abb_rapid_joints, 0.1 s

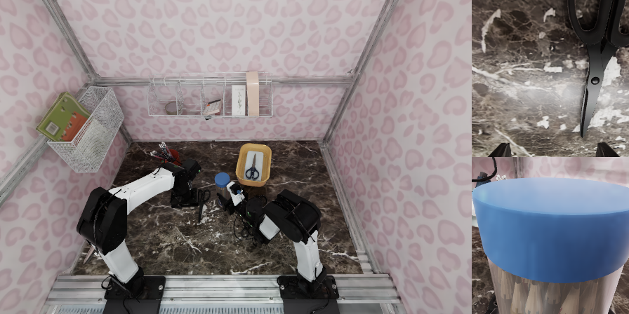R joints 41 114 29 83 -1 0, 337 -6 121, 74 67 -5, 68 -74 1, 58. L joints -28 102 74 -60 0 -33, 287 149 82, 1 0 -100, 8 -100 0, 56. Camera -113 -59 885, 64 1 -77, 0 -100 -1
T_ROB_R: MoveAbsJ [41.4,114.5,29.1,83.2,-0.6,0.0], vmax, fine, tool0;
T_ROB_R: g_MoveTo 57.8;
T_ROB_L: MoveAbsJ [-27.8,102.2,73.9,-60.1,-0.5,-32.9], vmax, fine, tool0;
T_ROB_L: g_MoveTo 55.7;

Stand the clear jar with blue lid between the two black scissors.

T_ROB_R: MoveAbsJ [41.5,114.8,28.1,84.8,0.0,0.2], vmax, fine, tool0;
T_ROB_R: g_MoveTo 17.2;
T_ROB_L: g_MoveTo 56.6;
